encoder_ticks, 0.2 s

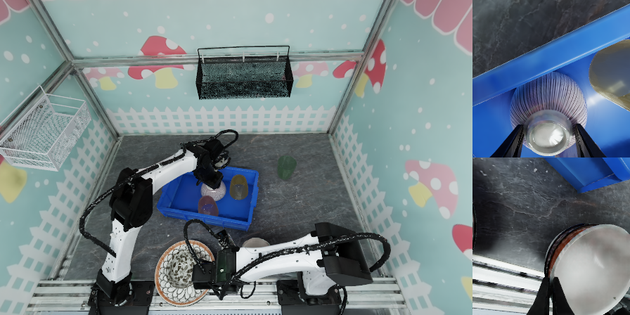R joints 89 87 56 -66 24 64, 70 -86 94, 40 -12 -91, 39 -88 28, 4. L joints -35 127 106 -56 0 1, 396 27 72, 18 -12 -98, -58 -81 -1, 51. Camera -129 -76 880, 63 0 -77, -1 -100 -1
3061,3036,2688,1299,2319,2778,4,1646,3497,3256,1416,2051,2058,51

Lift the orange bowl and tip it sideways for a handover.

3061,2998,2682,1296,2319,2778,0,1647,3456,3241,1423,2051,2058,50
